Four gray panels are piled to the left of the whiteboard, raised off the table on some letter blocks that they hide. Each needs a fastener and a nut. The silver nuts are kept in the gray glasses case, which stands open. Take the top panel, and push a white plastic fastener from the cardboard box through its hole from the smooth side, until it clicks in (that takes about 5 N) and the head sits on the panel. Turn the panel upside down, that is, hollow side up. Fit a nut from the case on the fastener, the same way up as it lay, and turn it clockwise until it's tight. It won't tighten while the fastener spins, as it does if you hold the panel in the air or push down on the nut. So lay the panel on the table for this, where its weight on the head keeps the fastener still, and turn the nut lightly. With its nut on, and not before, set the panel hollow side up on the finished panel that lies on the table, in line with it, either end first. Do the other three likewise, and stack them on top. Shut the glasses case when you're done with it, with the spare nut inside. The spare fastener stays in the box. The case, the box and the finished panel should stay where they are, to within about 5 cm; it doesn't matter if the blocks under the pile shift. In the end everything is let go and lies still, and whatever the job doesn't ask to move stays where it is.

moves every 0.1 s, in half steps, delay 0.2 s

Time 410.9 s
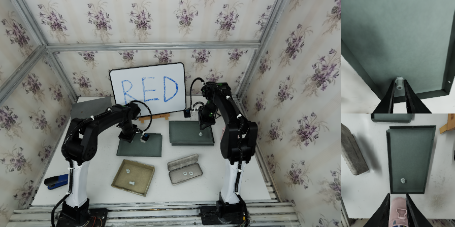C549 R536683380479598498496501600028 L441715377495600501473499404016

L499504492
L499504492
L499504492
L501504491
L501504491
L499504492
L499504492
L499504492
L499504492
L500498496496500500519
L501492497496500500519
L500460500498500501512
L501428508
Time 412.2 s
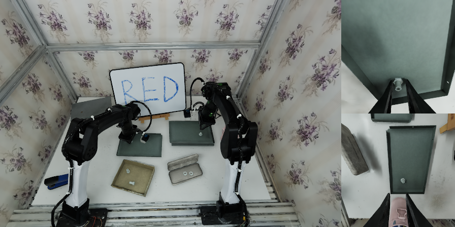C549 R536683380479598498496501600028 L441716375496600498473497404028

L501422508506500499500
L500430515510500498500
L501444523514500498500
L501450528520460500500
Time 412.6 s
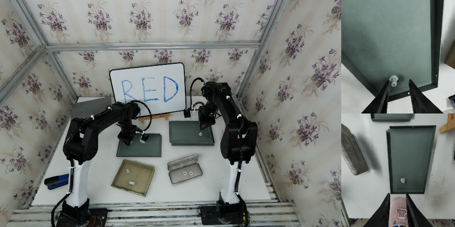C549 R536683380479598498496501600028 L441712372495599491473490404034

L504452529522420501500
L503454532526386504500
L502454534527368506500
L500456535527360508500
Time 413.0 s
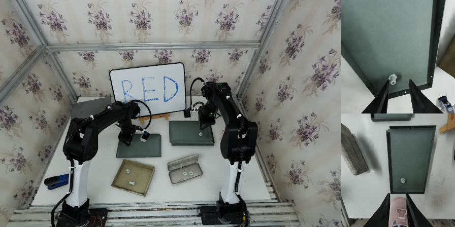C549 R536683380479598498496501600028 L441711371495599489485488402034

L500456535527354508500
R470502496 L500456535527366508500
R440506493 L498456536527380506500
R415510491 L498456536527392506500
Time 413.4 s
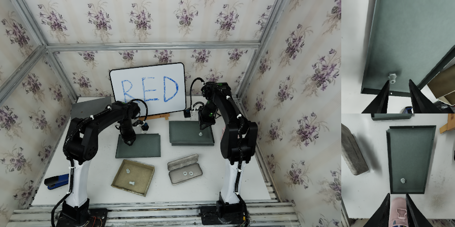C549 R536683380479598498496501600028 L442711371496599488553492416034

R431510492 L499456538526420504500
R436512493 L499456539528424505500
R433514492501506497500 L501456543528420505500
R421516488499506498500 L501456543531412506500
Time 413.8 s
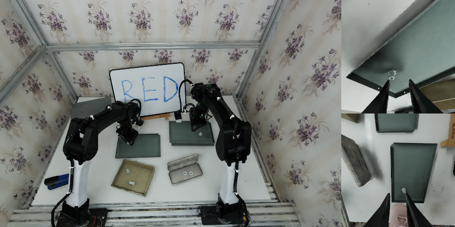C549 R524683378479598497493501600028 L441711370496599487586497449034

R435514491 L500456546530430504500
R435518491 L500456546530428504500
R433518492499508498500 L500456546530422504500
R422518490502508499500 L500456546531412506500
